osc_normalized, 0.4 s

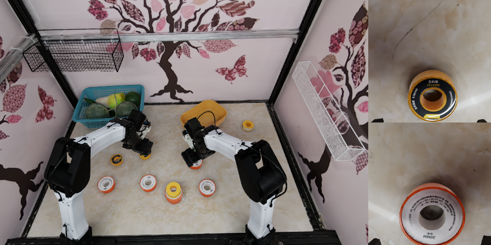R 341 -111 65, 21 12 -97, 50 -87 0, 88. L 395 142 60, 22 -9 -97, -38 -92 0, 75. Camera -131 -61 875, 64 0 -76, -2 -100 -2

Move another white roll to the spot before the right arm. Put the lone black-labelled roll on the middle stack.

[0.029, 0.005, -0.123, 0.003, -0.005, 0.001, -0.99, 0.008, -0.020, -0.113, 0.000, 0.000, 0.000, -0.69]
